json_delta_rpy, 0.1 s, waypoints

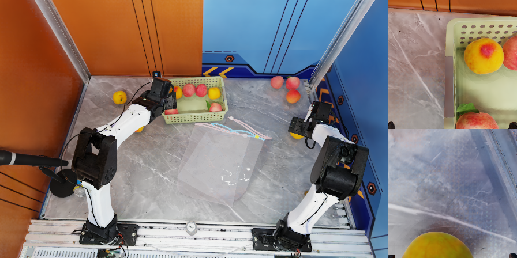R 440 -458 46, 51 -19 -84, -33 -94 1, 87. L 517 156 141, 73 8 -67, 10 -100 -1, 87. Camera -99 -11 933, 51 3 -86, 3 -100 -1

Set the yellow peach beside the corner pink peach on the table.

{"right": {"position": {"x": -10.0, "y": 10.0, "z": 53.1}, "rotation": {"roll": 0.5, "pitch": -0.1, "yaw": 0.3}, "grip": 0.94}, "left": {"position": {"x": 0.1, "y": 0.7, "z": -0.1}, "rotation": {"roll": 0.1, "pitch": 0.5, "yaw": -0.1}, "grip": 0.94}}
